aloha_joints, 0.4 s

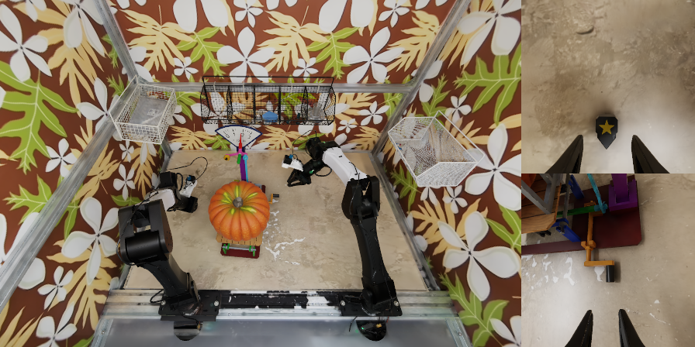R joints 15 144 133 -74 -42 -63, 458 -68 98, -13 67 -74, 97 -9 -25, 24. L joints 16 100 57 -24 14 29, 375 373 48, 42 -12 -90, -27 -96 0, 45. Camera -118 66 881, 63 0 -78, 0 -100 0
[0.284, 1.754, 0.997, -0.410, 0.237, 0.498, 0.48, 0.261, 2.515, 2.314, -1.287, -0.736, -1.099, 0.25]

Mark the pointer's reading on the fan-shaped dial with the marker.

[0.199, 1.956, 1.370, -0.857, 0.066, 0.465, 0.49, 0.261, 2.515, 2.314, -1.287, -0.736, -1.099, 0.25]
